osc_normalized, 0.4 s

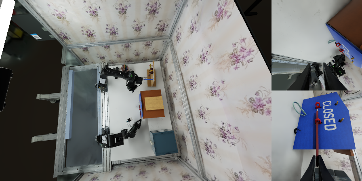R 397 -166 85, 69 71 -14, 21 -1 98, 6. L 336 140 174, -9 -40 -91, 76 -62 20, 30. Camera 352 -168 1279, 3 27 -96, 99 -11 0

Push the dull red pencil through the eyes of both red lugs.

[0.004, 0.064, 0.001, 0.000, 0.000, 0.000, 1.00, 0.000, 0.000, 0.000, 0.000, 0.000, 0.000, 0.33]
